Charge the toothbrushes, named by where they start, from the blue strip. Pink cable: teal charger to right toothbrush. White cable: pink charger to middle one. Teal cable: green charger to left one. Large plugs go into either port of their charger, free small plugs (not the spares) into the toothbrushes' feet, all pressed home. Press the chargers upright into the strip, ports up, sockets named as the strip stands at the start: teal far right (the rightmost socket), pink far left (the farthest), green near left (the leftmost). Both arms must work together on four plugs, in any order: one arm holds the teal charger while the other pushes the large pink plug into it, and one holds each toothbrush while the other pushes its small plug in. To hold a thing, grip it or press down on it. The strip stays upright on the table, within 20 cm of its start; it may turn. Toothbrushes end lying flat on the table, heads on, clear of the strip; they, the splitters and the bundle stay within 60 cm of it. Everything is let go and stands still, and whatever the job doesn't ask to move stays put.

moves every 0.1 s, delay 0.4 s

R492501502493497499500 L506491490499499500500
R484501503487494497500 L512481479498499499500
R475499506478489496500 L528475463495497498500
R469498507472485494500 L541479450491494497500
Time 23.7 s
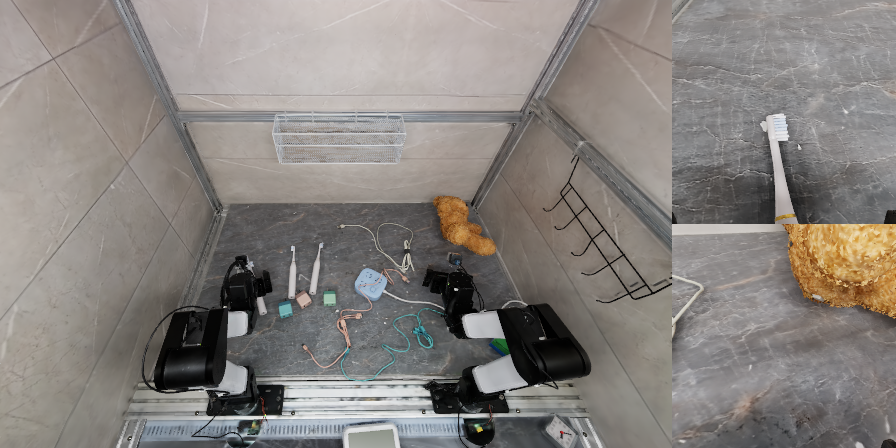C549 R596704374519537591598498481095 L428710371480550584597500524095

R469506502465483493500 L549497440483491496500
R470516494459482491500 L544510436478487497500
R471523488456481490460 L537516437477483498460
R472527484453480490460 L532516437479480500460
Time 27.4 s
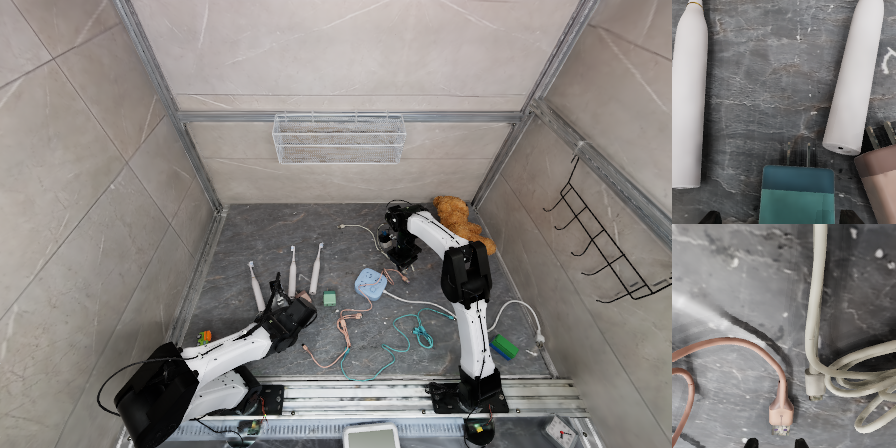C549 R562712379509599487583500555017 L459711342476569568595501532054

R502510501 L499514500
R502510500 L498516501
R502511499 L497518501
R502511499 L497517501
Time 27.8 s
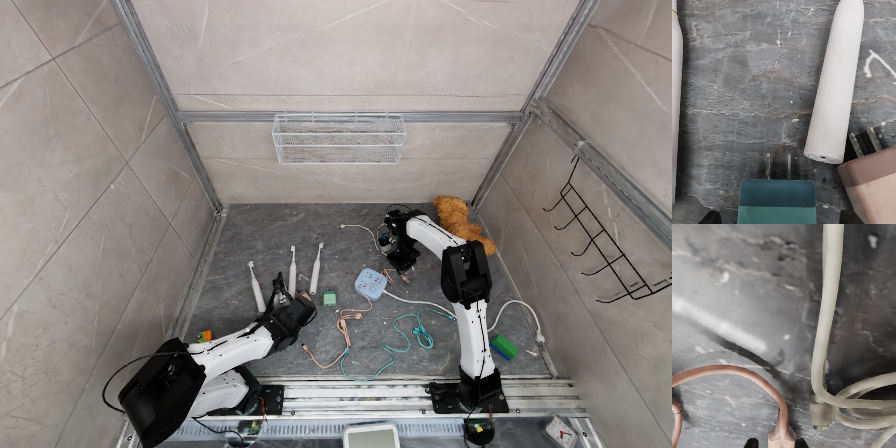C549 R562717378509599487583500555017 L461712345479569570596500529054

R502509499 L499513500
R503508499 L499510499
R503508498 L499509498
R503509497 L498509497
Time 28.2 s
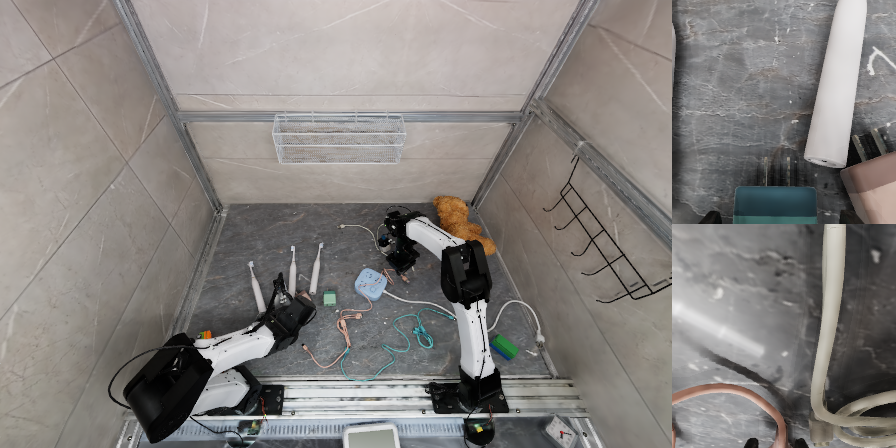C549 R562719379508599489583499555017 L461714346479569569596500529054

R503509497 L497510496
R503510497 L497510496
R503509497 L498509497
R503508497 L499505499
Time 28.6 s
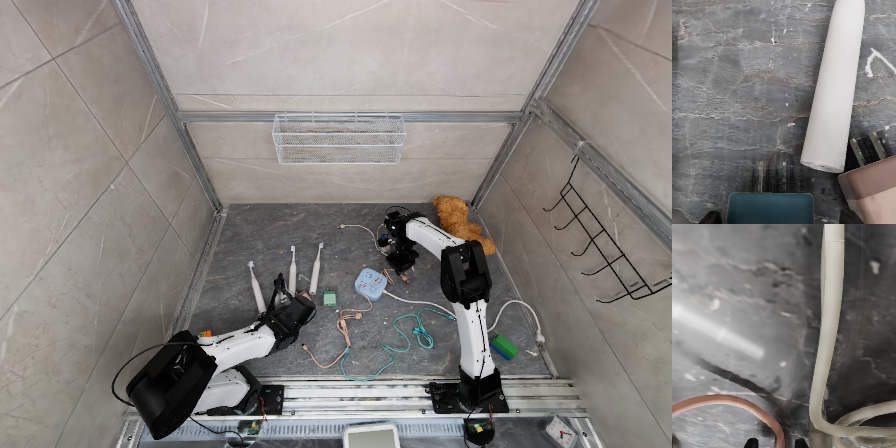C549 R562720379508599489583499555017 L461715346480568570596499529054

R503506497 L500501500
R503506497
R503506497
R503506497
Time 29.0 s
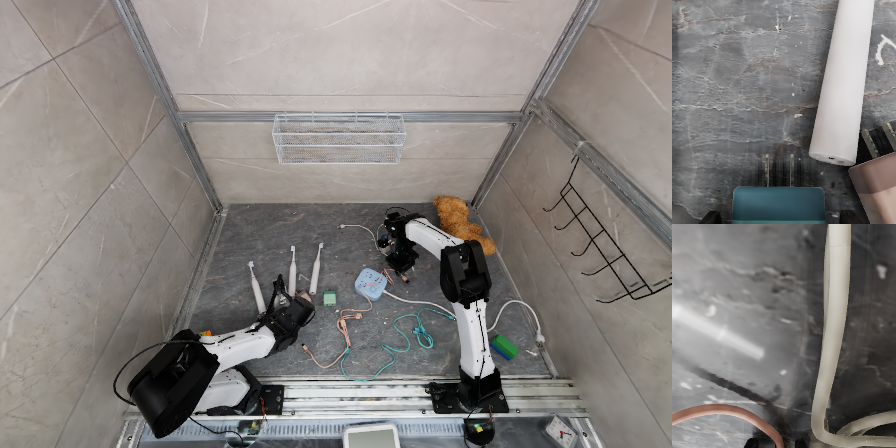C549 R562721379508599489583499555017 L460717345480570569596500528054

R503504497
R502503499
R502502499
R502503499500501500484 L500500500501499500460
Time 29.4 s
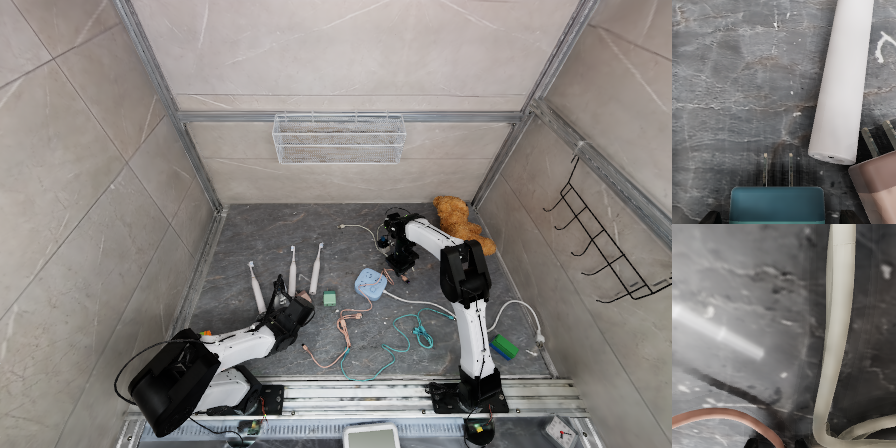C549 R562721379508599489583499555017 L460717345480570569596500528054

R502503499500501500484 L500500500501499500460
R501503498 L500499500500499500460
R501502498 L500499500500499500460
R501503498 L500499500500499500460
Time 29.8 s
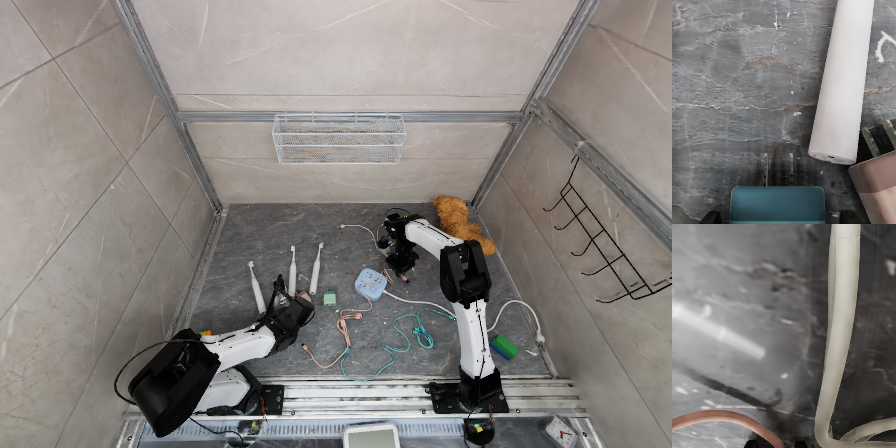C549 R562722379508599489584499555011 L460717345480570569596500528047

R501503498
R501502498
R501502498
R501502498
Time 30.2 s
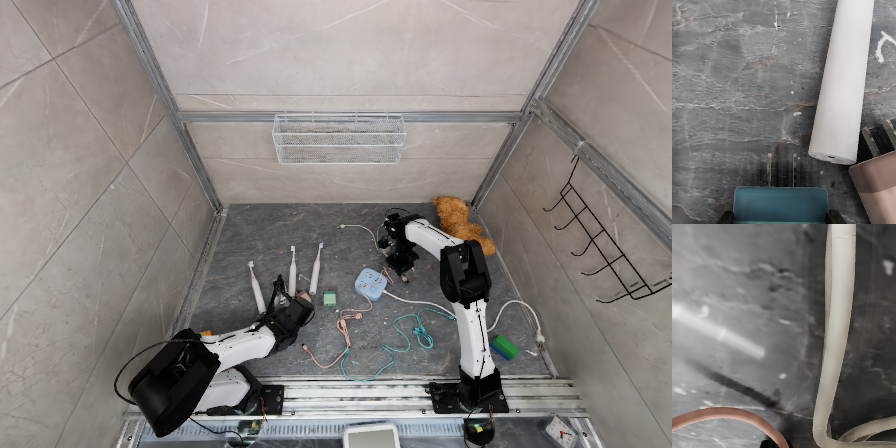C549 R562722379509599489584499554004 L460717345480570569596500528041

R501503498
R501503498
R500502498
R500503498
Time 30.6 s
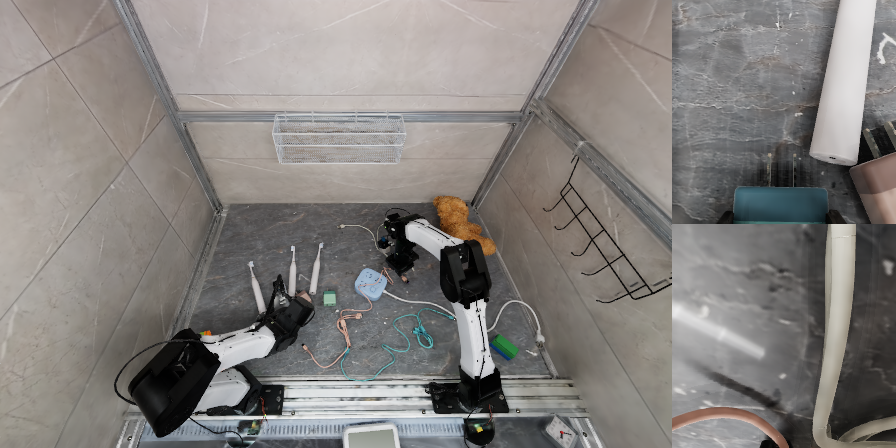C549 R562722379509599489584499554004 L460717345480570569596499529041

R501503498
R501502498
R509492493500499500497 L509488502500503499490
R517481488501498499497 L517476503499505498490
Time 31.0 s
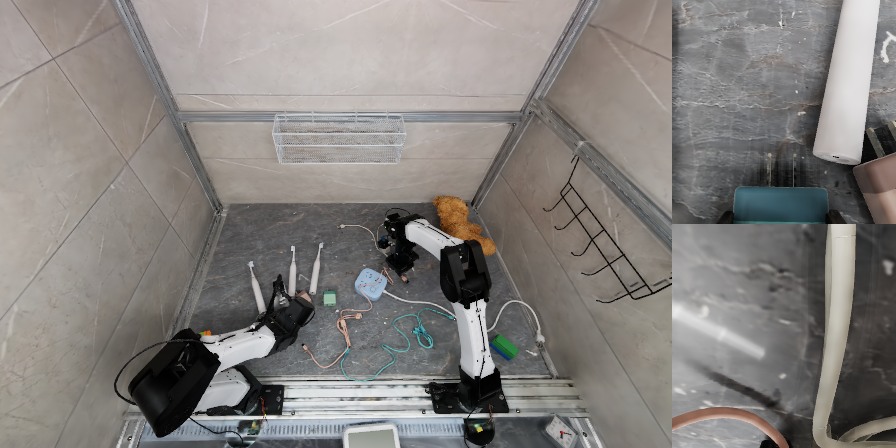C549 R562722379509599489584499554004 L460717345479570568596500529041

R535471477505491498497 L539467505497513493490
R550461471510484498497 L556465506494520489490
R557454468517476498497 L568474503490526487490
R557451475523471499497 L573482501487530487490
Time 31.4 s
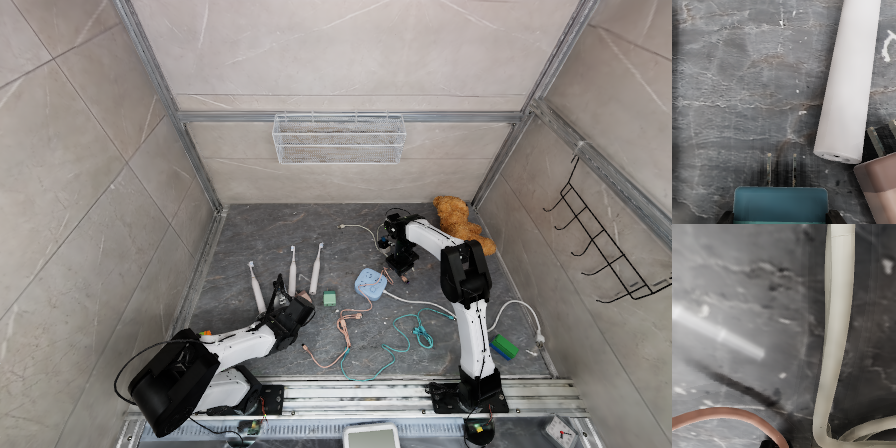C549 R562722378509599489584499554004 L461716345479571568596501528040

R547456476526465498497 L577490499485533487490
R540463476526462496497 L580491498485535486490
R525468477526460495497 L584490498486536484490
R513469479526460494497 L586488498487537483490
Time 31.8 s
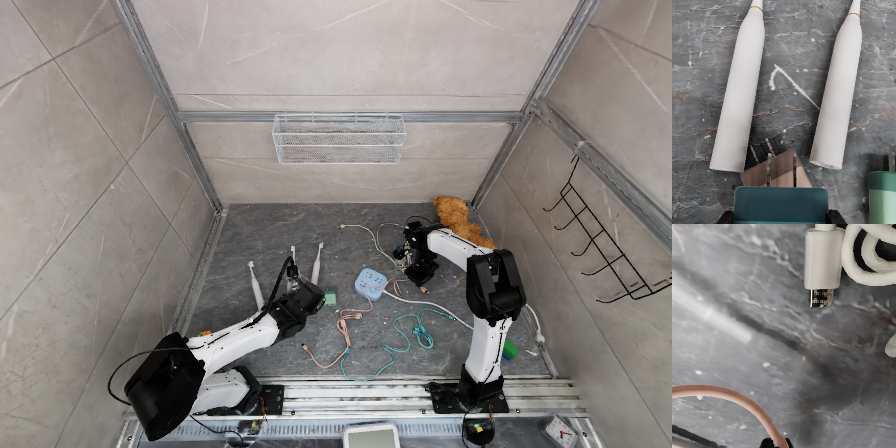C549 R575716365510599490579498562004 L474704349495572569598491516040

R494469484527460495497 L587487497488538481490
R480470484526460495497 L588486496488539481490
R459472487525462495497 L587485495488539480490
R441474488523463496497 L587483495488539479490
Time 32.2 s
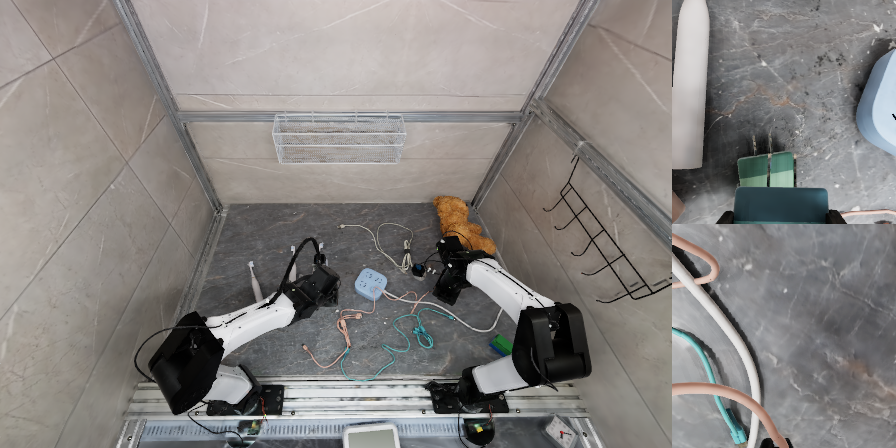C549 R589705349509598517552481583004 L499700352526580554597478487040

R431477491521469497497 L585483493488538479490
R431479495519477498497 L583483491488538480490
R447481501516488500497 L567485488491531483490
R462482506513496502497 L551487485492525487490
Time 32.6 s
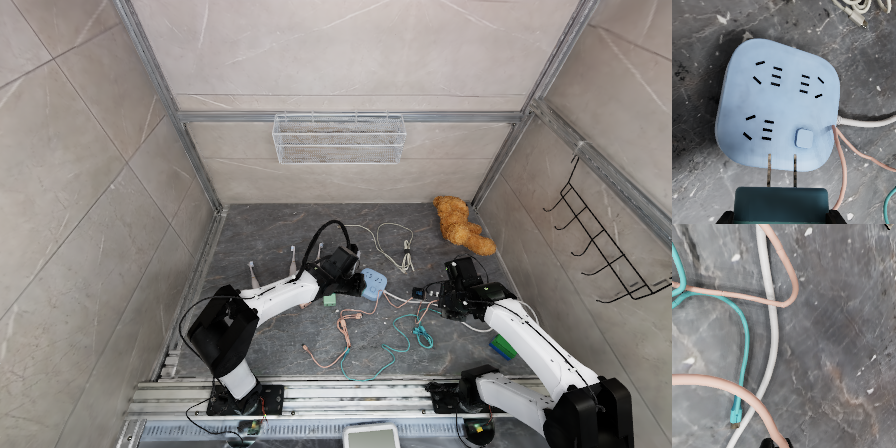C549 R582699341501591541516459590004 L524697356552579531583460462040

R481482512511503503497 L528491482494518491490
R490480513510504504497 L517492485496512493490
R493478513509504505497 L508496487498509495490
R493478512509503506497 L507497490498507495490
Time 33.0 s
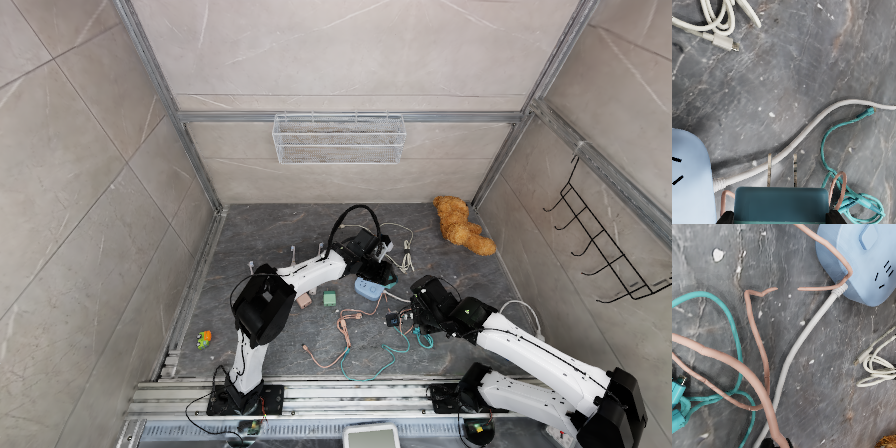C549 R560697335489586549484449585004 L547694359569572507563444446040

R493479511508502506497 L507497491499506495490
R493480511508501505497 L507496492499506495490
R494482509507501505497 L507497494500505496490
R495487506505500504497 L506498496500504497490
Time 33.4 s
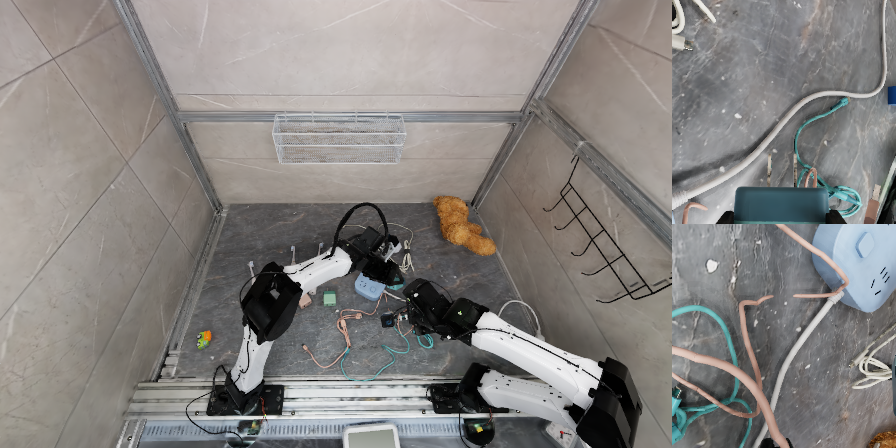C549 R558697336491585552485448584004 L550693357572570499557440443040

R498493503503500502497 L504499498501502498490
R499498501 L503500501
L501499502
hold
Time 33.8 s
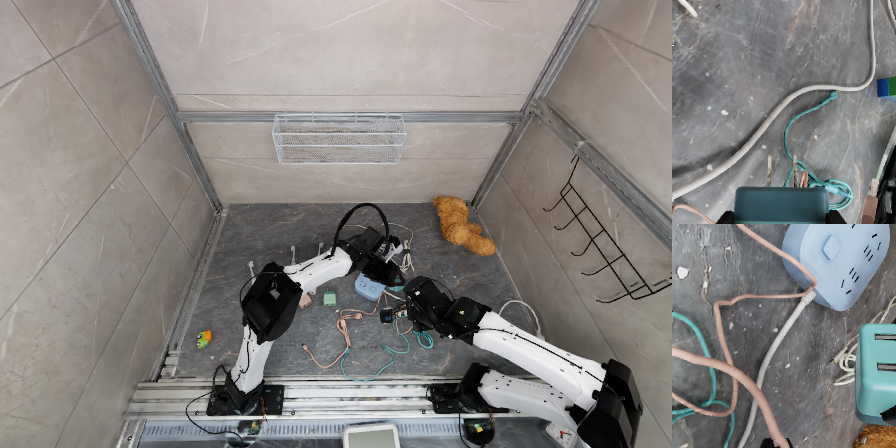C549 R557694338489582556488443581004 L551692355573568495553438442040

hold
hold
hold
hold
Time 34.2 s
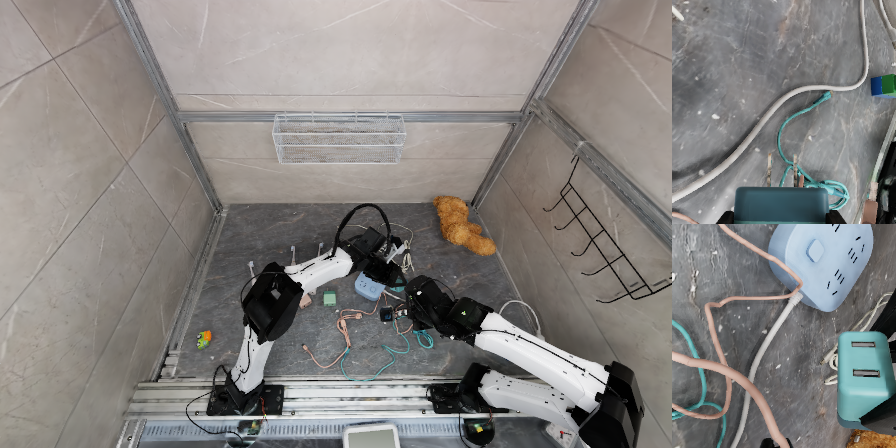C549 R556692338488581558489441580004 L552692354574567494551438441040

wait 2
R487498495502496500497 L514499496500502496490
R474496490504493499497 L528496492500505492490
R475496491504493499497 L529496491499505492490
R485496498505495499497 L534491490499506490490
R495496503505496499497 L534485493499505488490
R498497504505496499497 L534482495500505487490
R500499502504496498497 L525484496500503490490
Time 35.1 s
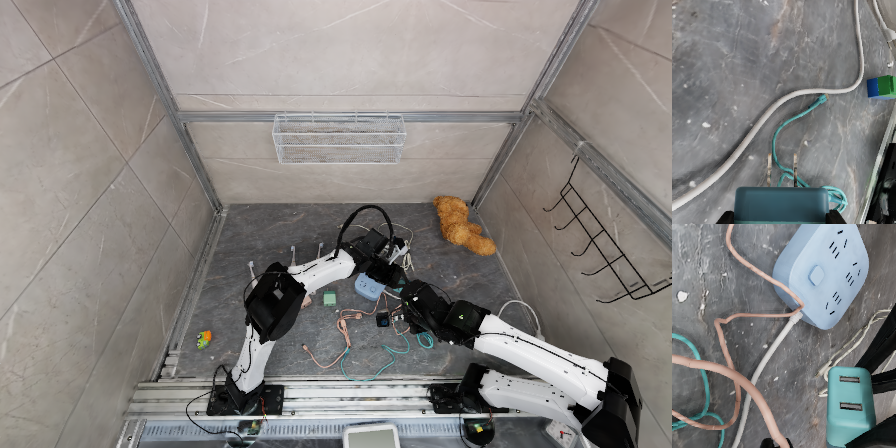C549 R551691336484579559483439577004 L556693353576565493548437439040

R506499504504495498497 L519487497500503492490
R512501505504494497497 L514488499500502494490
R514503506504494497497 L513488500500501494490
R514506505502494497497 L512490499499501495490
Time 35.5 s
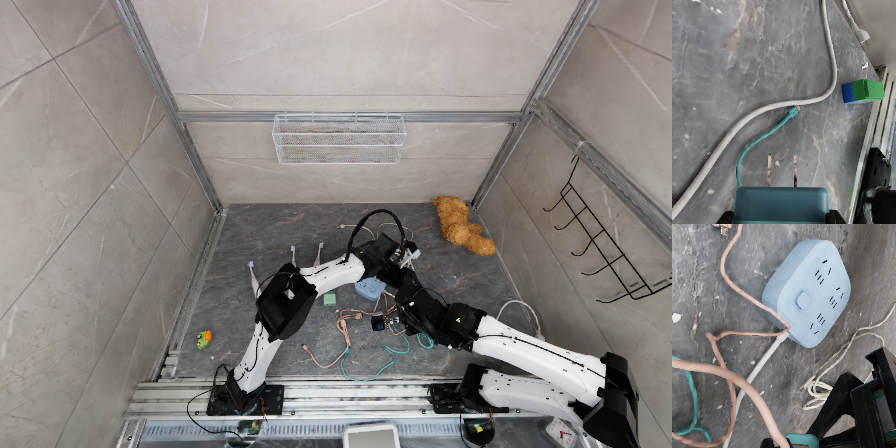C549 R548689336481576562480436574004 L565693350580558488539433437040

R510508503501493497497 L511491498499501496490
R507509501500494497497 L509491498499501496490
R507509500499495498497 L507491499499501497490
R507510501499496498497 L505492500499501497490
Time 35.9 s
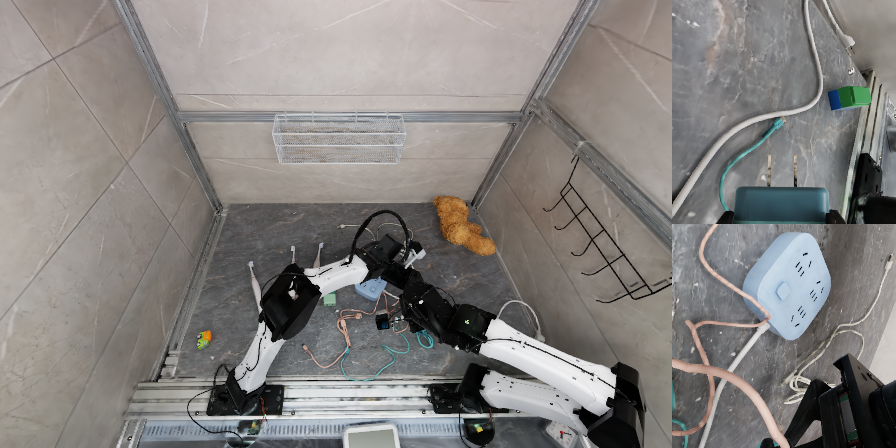C549 R550687338479573565477432569004 L568692350582555487535432436040

R509510502499497498497 L505492500
R507510500498498498497 L504493500
R504509499498498498497 L504494500
R502509498 L503495500
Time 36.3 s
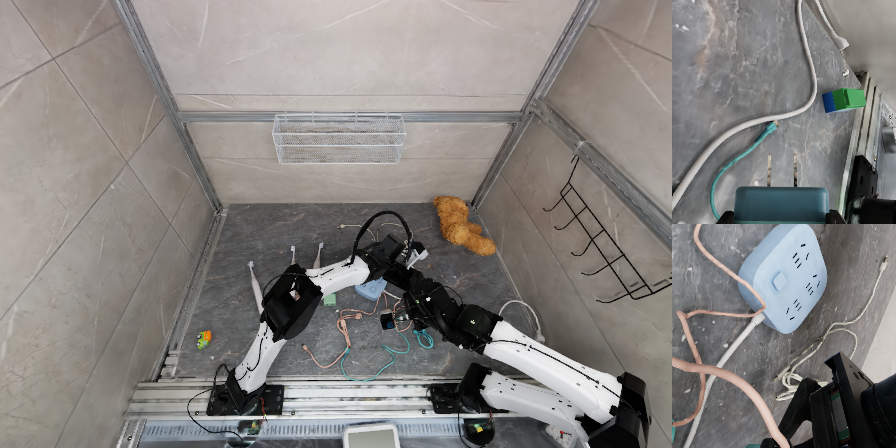C549 R552686339477572566473430567004 L570691349583554486534431436040

R502509498 L502496500
R502509498 L501498500
R502509498
R502508498
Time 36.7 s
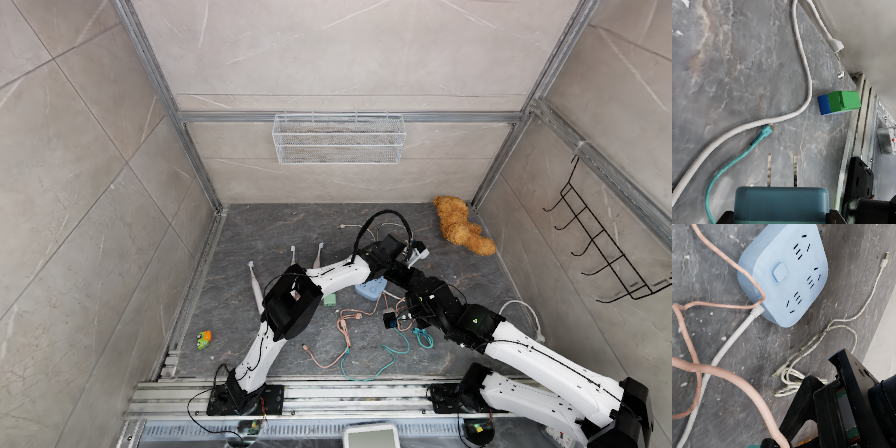C549 R554687340477572566472430566004 L571690349584552485532430436040

R502507498
R501503499
hold
hold
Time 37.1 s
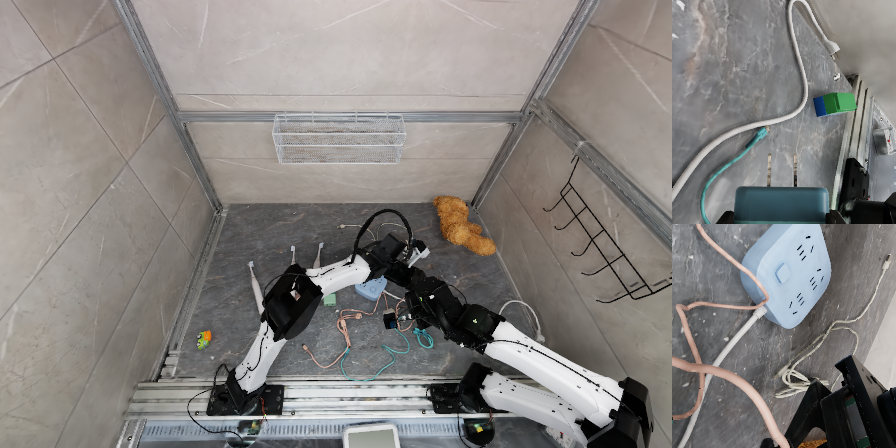C549 R554688340477572565471431566004 L571689349584552485532430436040

hold
R501500501
R502500502
R504500502
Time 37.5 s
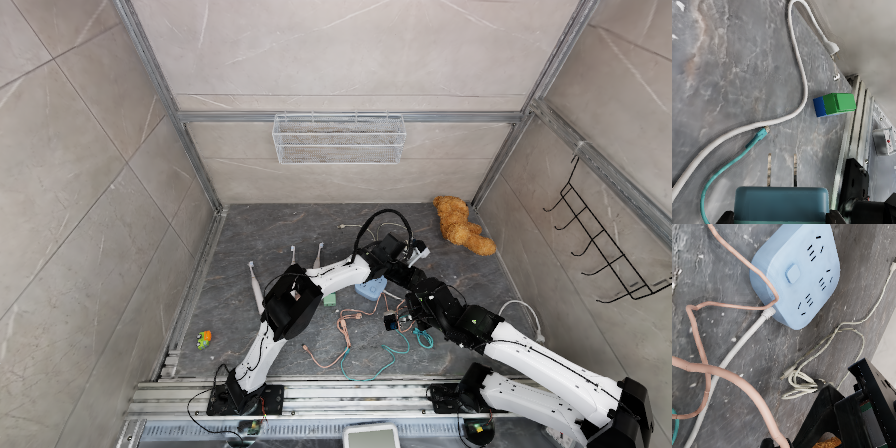C549 R555689339477573564471432567004 L571689349584552485532430436040

R504501502
R504501501
R504500501
R504499502
R505499502
R503500501
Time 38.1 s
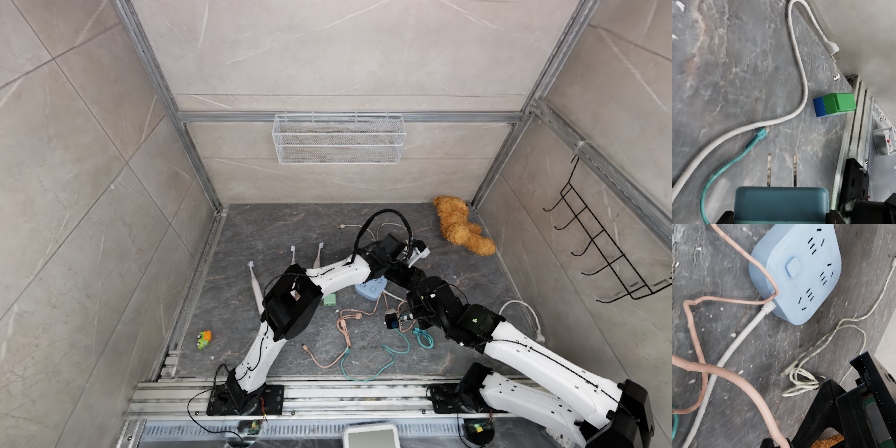C549 R556689340478573564471432567004 L571689349584552485532430436040

hold
hold
hold
R505501502501501499497 L498502498499500501490
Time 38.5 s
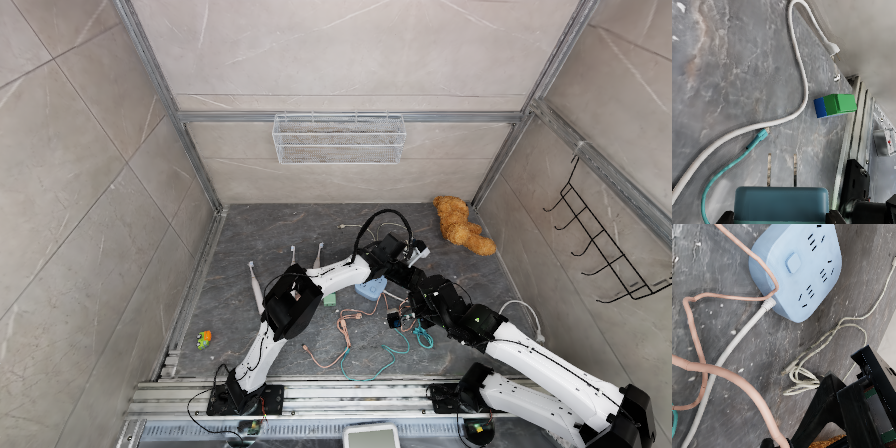C549 R557689341477573564471432568004 L571689349584551485532430436040

R510501503502503498497 L497504496498501502490
R514501504502505496497 L495506494496501503490
R518502505502507494497 L493508491495502504490
R522502506502509492497 L491510489493502505490
R526502507503511490497 L489512486492503506490
